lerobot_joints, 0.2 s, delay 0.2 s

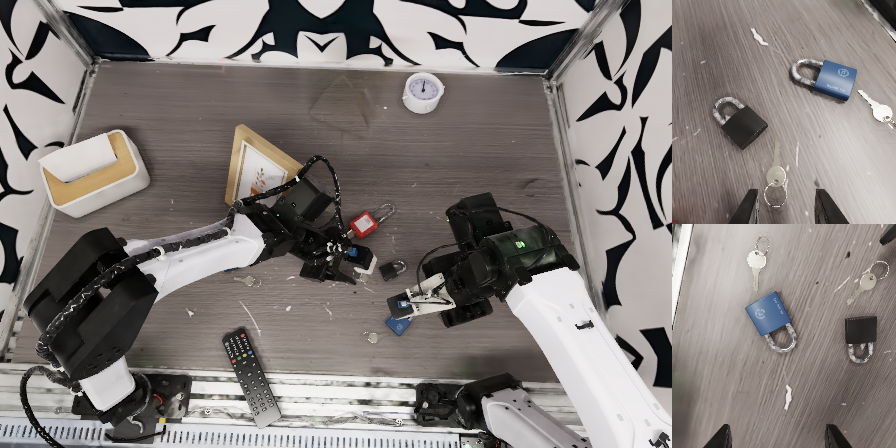R joints 16 72 57 -76 -10 -94, 174 -224 123, -6 17 -98, 94 34 0, 54. L joints -44 115 70 -16 43 54, 229 -84 52, -25 -72 -65, -94 33 -1, 35. Camera 66 -47 777, 34 0 -94, 3 -100 1
{"right_j1.pos": 15.7, "right_j2.pos": 71.7, "right_j3.pos": 56.5, "right_j4.pos": -75.8, "right_j5.pos": -10.4, "right_j6.pos": -94.0, "right_grip.pos": 57, "left_j1.pos": -44.0, "left_j2.pos": 114.7, "left_j3.pos": 69.5, "left_j4.pos": -15.8, "left_j5.pos": 42.9, "left_j6.pos": 54.3, "left_grip.pos": 36}

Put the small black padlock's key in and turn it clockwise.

{"right_j1.pos": 15.5, "right_j2.pos": 71.1, "right_j3.pos": 56.3, "right_j4.pos": -75.5, "right_j5.pos": -10.4, "right_j6.pos": -93.2, "right_grip.pos": 58, "left_j1.pos": -44.7, "left_j2.pos": 118.5, "left_j3.pos": 72.6, "left_j4.pos": -14.8, "left_j5.pos": 42.9, "left_j6.pos": 54.1, "left_grip.pos": 35}
